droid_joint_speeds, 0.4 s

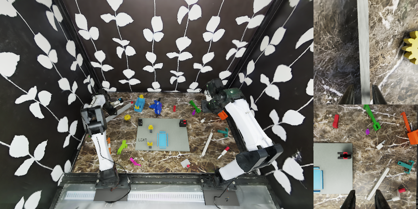R joints 16 91 103 -80 7 14, 332 -234 282, 39 -1 -92, -1 -100 0, 25. L joints 15 133 108 -58 13 61, 471 396 40, 19 -19 -96, -72 -69 -1, 24. Camera -124 59 883, 63 0 -77, 1 -100 1

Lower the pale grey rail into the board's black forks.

[0.00, 0.00, 0.00, 0.00, 0.00, 0.00, 0.74, 0.00, 0.00, 0.00, 0.00, 0.00, 0.00, 0.74]
